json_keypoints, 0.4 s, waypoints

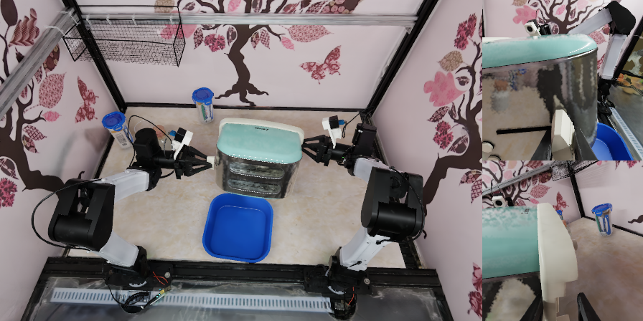R 374 -206 207, 29 96 -6, 88 -29 -36, 32. L 279 95 231, -5 -100 -2, -97 4 23, 20. Camera -170 -23 890, 57 2 -82, 3 -100 -1
{"right": {"points": [339.8, -320.5, 214.2, 351.5, -198.3, 216.4, 397.4, -213.3, 197.6]}, "left": {"points": [284.8, 214.6, 233.4, 259.1, 95.7, 235.5, 298.3, 93.9, 226.1]}}

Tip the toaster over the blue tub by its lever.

{"right": {"points": [341.5, -302.9, 238.0, 355.4, -183.2, 237.2, 374.5, -187.1, 232.7]}, "left": {"points": [275.6, 227.2, 223.2, 263.5, 107.4, 222.5, 283.0, 107.1, 217.8]}}
